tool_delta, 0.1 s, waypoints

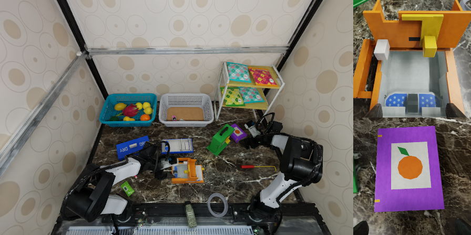R 434 829 516, -30 77 56, 88 -1 48, 93. L -19 816 314, 78 63 3, 3 0 -100, 65. Camera 875, 0 77 64, 100 0 0

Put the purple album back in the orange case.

R501499511500500500501 L496502501498498499501
